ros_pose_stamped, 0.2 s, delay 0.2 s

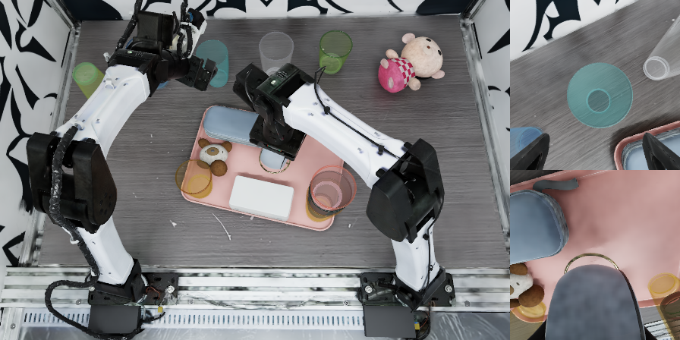R 299 -22 119, -1 1 -100, -41 -91 -1, 51. L 509 165 140, 56 -30 -77, -50 -87 -2, 89. Camera 2 1 873, 31 3 -95, 0 -100 -3
right_pose: {position: {x: 0.2989, y: -0.0219, z: 0.1192}, orientation: {x: -0.977, y: 0.212, z: 0.004, w: 0.005}}
right_gripper: {position: 0.0509}
left_pose: {position: {x: 0.5092, y: 0.1648, z: 0.1401}, orientation: {x: 0.909, y: -0.247, z: 0.327, w: 0.079}}
left_gripper: {position: 0.0893}

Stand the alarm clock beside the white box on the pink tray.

right_pose: {position: {x: 0.2990, y: -0.0212, z: 0.1222}, orientation: {x: -0.977, y: 0.215, z: -0.001, w: 0.006}}
right_gripper: {position: 0.0447}
left_pose: {position: {x: 0.5108, y: 0.1607, z: 0.1457}, orientation: {x: 0.906, y: -0.251, z: 0.329, w: 0.088}}
left_gripper: {position: 0.0900}
